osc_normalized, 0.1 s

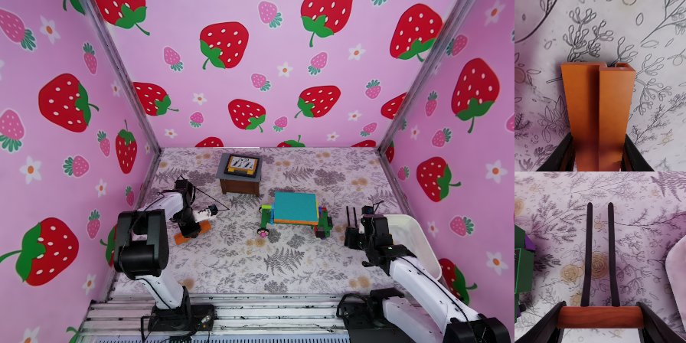R 252 -301 61, 63 -8 -77, -16 -99 -3, 67. L 290 318 21, 1 0 -100, -88 -48 0, 41. Camera -122 61 885, 64 0 -77, -1 -100 -1

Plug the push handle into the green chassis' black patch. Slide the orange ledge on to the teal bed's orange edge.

[0.003, 0.018, 0.018, 0.068, 0.044, -0.031, 0.43, 0.012, -0.014, 0.005, 0.028, -0.031, -0.033, 1.00]
